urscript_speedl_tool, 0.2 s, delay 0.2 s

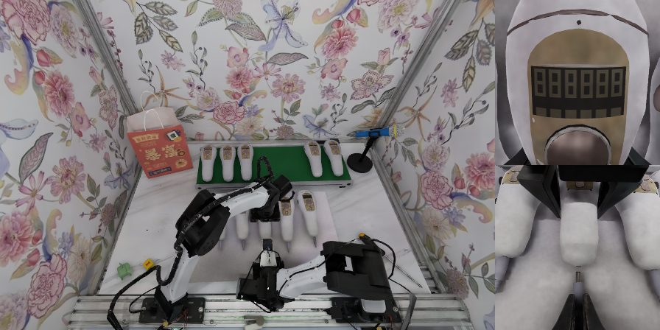R 62 860 311, 0 49 87, 100 -3 2, 9. L 59 851 444, 1 99 15, 100 -1 4, 59. Camera 875, -1 76 64, 100 1 0

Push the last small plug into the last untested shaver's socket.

speedl(in_tool([-0.001, 0.000, -0.003, 0.00, 0.00, 0.00]), a=5) # right
rq_move(255) # right
speedl(in_tool([0.000, 0.000, 0.000, 0.01, 0.01, 0.00]), a=5) # left
rq_move(162) # left
